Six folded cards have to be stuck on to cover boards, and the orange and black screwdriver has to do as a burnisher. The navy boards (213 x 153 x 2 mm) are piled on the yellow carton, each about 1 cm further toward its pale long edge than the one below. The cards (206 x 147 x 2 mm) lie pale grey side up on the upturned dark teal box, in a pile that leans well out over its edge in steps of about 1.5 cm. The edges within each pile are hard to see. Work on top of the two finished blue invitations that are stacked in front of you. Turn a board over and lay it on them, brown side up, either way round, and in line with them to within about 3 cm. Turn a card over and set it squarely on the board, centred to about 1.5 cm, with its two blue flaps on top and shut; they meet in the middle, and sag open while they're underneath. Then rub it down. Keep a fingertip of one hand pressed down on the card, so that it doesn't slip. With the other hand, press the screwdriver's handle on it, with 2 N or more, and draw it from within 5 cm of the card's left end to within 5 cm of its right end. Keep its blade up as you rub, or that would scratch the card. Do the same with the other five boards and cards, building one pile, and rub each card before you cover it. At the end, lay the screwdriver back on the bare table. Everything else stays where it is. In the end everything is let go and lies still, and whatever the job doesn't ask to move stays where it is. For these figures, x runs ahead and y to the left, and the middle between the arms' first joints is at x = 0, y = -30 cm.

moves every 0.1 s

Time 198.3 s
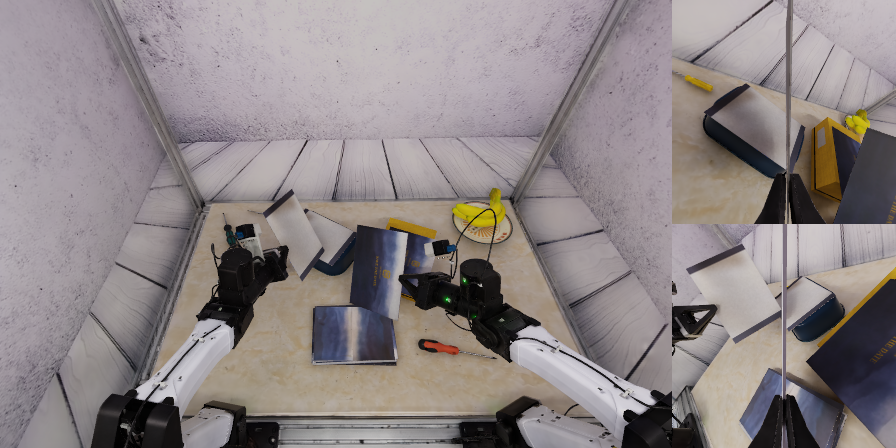C548 R535669357429537561570549552002 L464665377534532588587453483001

R493483470529500440499 L477476462506503574499
R496485469528498439499 L477487463500504576499
R499488467527497438499 L476498463495503576499
R497494465527495437499 L475511465490504576499
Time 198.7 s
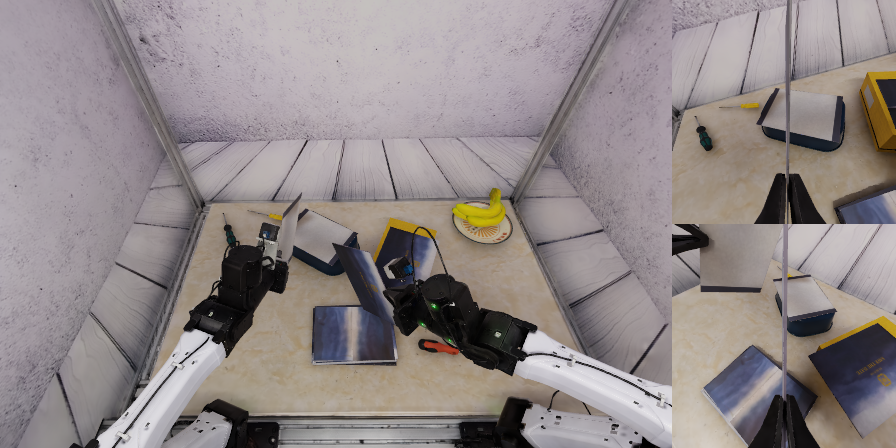C548 R524661343446552566574491567002 L462658367514545588595519475001

R493500464527493436499 L474518466486504575499
R490512466528492436499 L474520469485505572499
R489519470529491437499 L476520473485506569499
R489530479528492444499 L479516477488506560499
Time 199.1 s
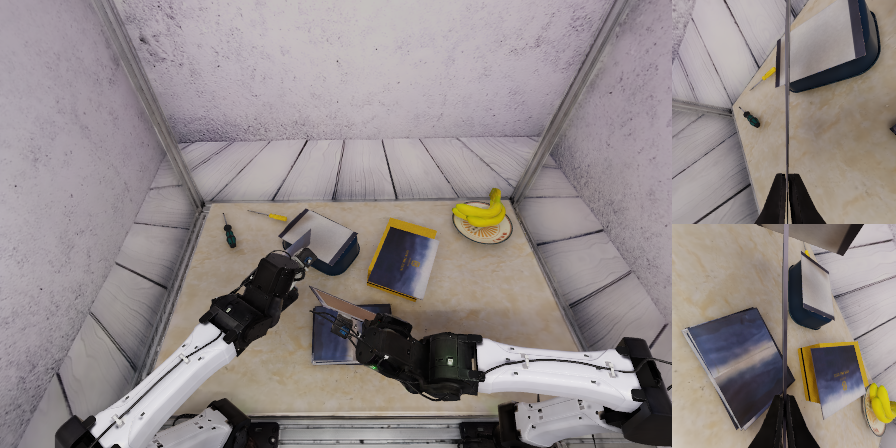C548 R512667327469561572538438569002 L459666358488558580560569459001

R487536485526492451499 L481511480491505552499
R492535493520495464499 L485502485495504539499
R494530498515497475499 L490497489498504529499
R499517502511500487499 L492493493500502518499
